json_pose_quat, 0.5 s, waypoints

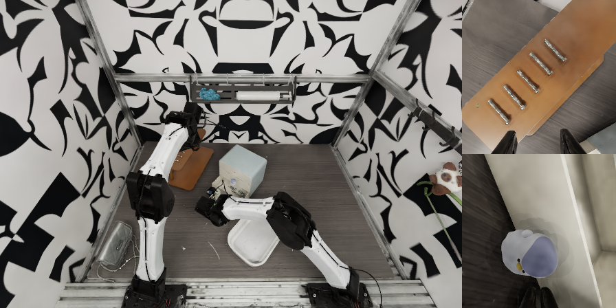R 341 45 15, 68 -31 -67, 35 -66 66, 3. L 500 251 227, 47 25 -85, 44 -90 -2, 35. Camera -120 75 820, 69 -2 -72, -1 -100 2
{"right": {"position": [0.341, 0.045, 0.015], "rotation": [0.281, 0.863, 0.298, 0.295], "gripper": 0.003}, "left": {"position": [0.500, 0.251, 0.227], "rotation": [0.070, -0.937, -0.215, -0.266], "gripper": 0.035}}

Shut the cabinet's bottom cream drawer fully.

{"right": {"position": [0.399, 0.006, 0.029], "rotation": [0.283, 0.856, 0.302, 0.311]}, "left": {"position": [0.505, 0.252, 0.234], "rotation": [0.072, -0.931, -0.219, -0.284]}}
